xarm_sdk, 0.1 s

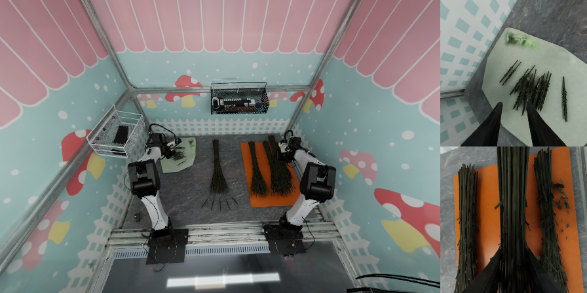R 427 -379 87, 48 13 -87, -8 -98 -19, 37. L 519 348 94, 61 -19 -77, -70 -59 -41, 39. Camera -126 55 884, 65 -4 -76, -5 -100 2
right.set_servo_cartesian([427.5, -378.6, 87.2, -167.4, -27.3, -10.5])
right.set_gripper_position(335)
left.set_servo_cartesian([518.8, 348.3, 94.2, -152.1, -29.6, -64.5])
left.set_gripper_position(354)

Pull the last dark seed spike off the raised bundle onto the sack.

right.set_servo_cartesian([423.0, -361.7, 61.0, -164.5, -25.1, -9.2])
right.set_gripper_position(0)
left.set_servo_cartesian([518.8, 348.3, 94.1, -152.1, -29.6, -64.5])
